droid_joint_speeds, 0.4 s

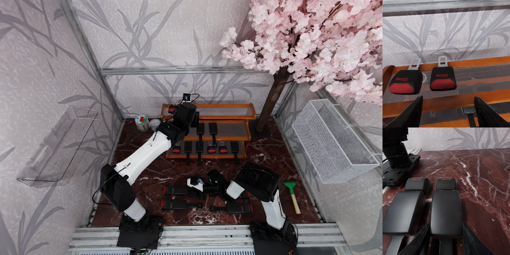R joints 55 121 35 60 -35 -14, 164 98 25, -5 93 -35, 100 4 -2, 46. L joints -34 91 89 -27 -28 -14, 432 108 329, 90 -4 -44, -5 -100 -2, 71. Camera -125 51 905, 63 5 -77, 6 -100 -1

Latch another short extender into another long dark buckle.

[0.00, 0.00, 0.00, 0.00, 0.00, 0.00, 1.00, 0.00, 0.00, 0.01, 0.00, 0.00, -0.01, 0.24]
